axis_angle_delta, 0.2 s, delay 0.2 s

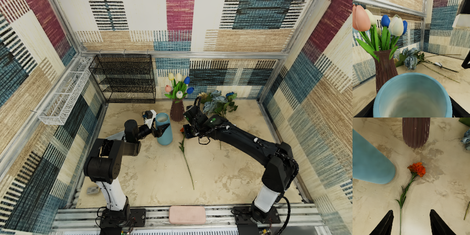R 355 -15 189, 53 19 -83, 28 -96 -5, 49. L 423 125 189, 57 -82 0, -82 -57 1, 77. Camera -115 65 884, 62 -1 -78, -2 -100 0

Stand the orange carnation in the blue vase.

right position: -3.5 4.0 -7.6; rotation: -0.16 0.65 -0.74 23.6; gripper: 5.0
left position: 0.0 0.0 0.0; rotation: 0.43 -0.26 0.86 0.1; gripper: 3.5
